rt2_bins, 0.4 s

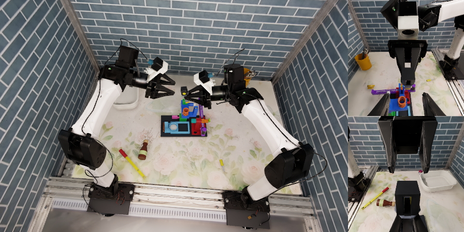R 330 -3 335, 0 97 -26, 100 0 0, 13. L 333 65 375, 0 -96 -26, -100 0 0, 46. Camera -107 35 911, 51 2 -86, 7 -100 2

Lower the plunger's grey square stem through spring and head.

0 128 128 128 128 128 128 255 128 128 128 128 128 128 126
